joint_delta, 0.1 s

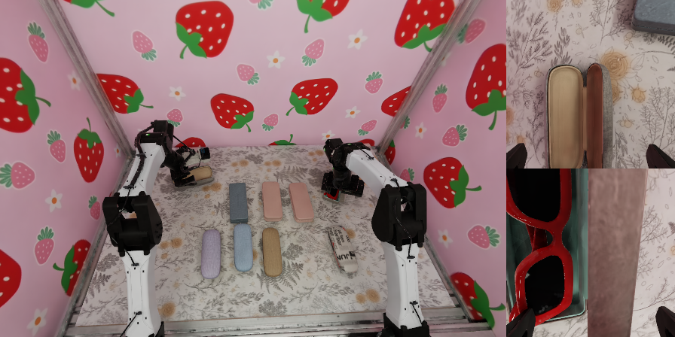R joints 8 136 118 -71 20 32, 468 -302 55, 7 -32 -94, -44 -86 26, 95. L joints 1 139 135 -67 19 76, 541 266 112, 31 -32 -89, -94 -26 -23, 95. Camera -43 74 805, 65 -4 -76, -4 -100 2

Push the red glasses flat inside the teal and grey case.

R514479498516471517501 L500500500500500500501
